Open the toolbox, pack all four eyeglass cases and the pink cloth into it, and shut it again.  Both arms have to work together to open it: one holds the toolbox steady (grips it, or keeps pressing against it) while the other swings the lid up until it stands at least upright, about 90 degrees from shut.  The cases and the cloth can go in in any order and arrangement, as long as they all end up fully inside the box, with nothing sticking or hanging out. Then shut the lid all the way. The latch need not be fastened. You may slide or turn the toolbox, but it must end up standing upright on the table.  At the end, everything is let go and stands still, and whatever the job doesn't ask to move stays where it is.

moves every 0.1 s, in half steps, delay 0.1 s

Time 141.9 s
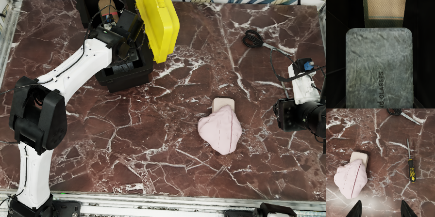C570 R569666309494586550599500512051 L462710369486589543595500530065

L498504498500502502510
L498502500500500502507
L490500507
L487496513504496502500
L489496511
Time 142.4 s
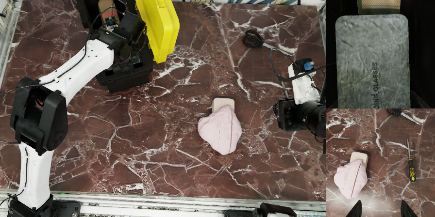C570 R569666309494586550599500512051 L463711367488591540596500528075

L493496510
L493496508
L493496508
L495496508
L494498506
L496498504
L496500504
hold
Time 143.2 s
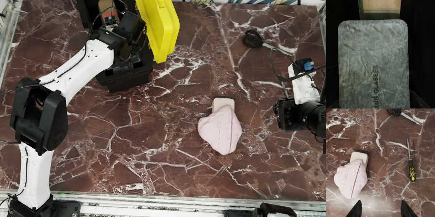C570 R569666309494586550599500512051 L463711368487590542596500529075

hold
hold
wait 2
R504498502 L500478504
R508498502 L498456508
R512498503 L497422512502500502500
